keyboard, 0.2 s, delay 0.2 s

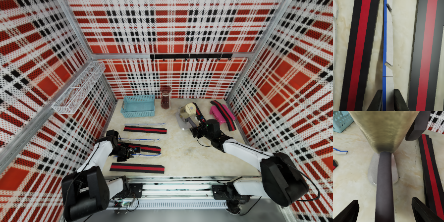R 208 684 412, -34 59 73, 90 -1 43, 75. L -231 740 233, 39 92 8, 4 7 -100, 15. Camera 798, 0 77 64, 100 0 0

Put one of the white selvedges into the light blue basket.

R> d9 r8 s9 k1 L> d1 r25 s1 k1 x15
